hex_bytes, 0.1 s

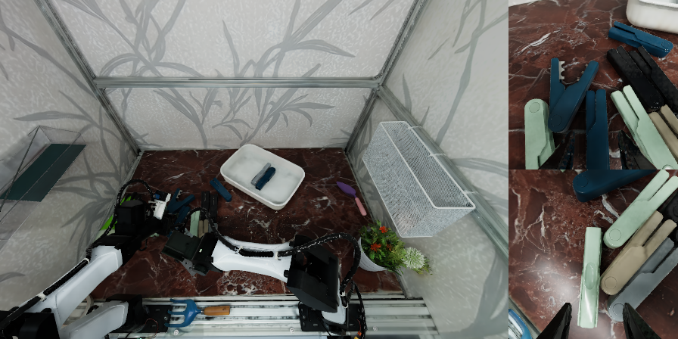R -193 707 219, -35 88 31, 68 1 74, 46. L -316 703 359, 24 66 71, 95 -2 -30, 41. Camera 795, 0 77 64, 100 0 0

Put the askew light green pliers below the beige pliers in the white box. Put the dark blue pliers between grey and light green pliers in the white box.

7FC7E67FE80080080083F8098038017FA7FF7FD917
